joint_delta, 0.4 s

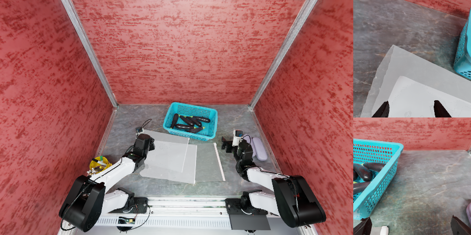R joints 8 72 13 40 6 3, 342 -274 125, 95 2 -32, 3 -100 1, 87. L joints -21 69 27 4 -20 -29, 329 236 117, 81 5 -58, 19 -96 20, 48. Camera -116 49 880, 64 1 -77, 1 -100 0

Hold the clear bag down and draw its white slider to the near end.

R564454561297553539494 L378528629230459259476
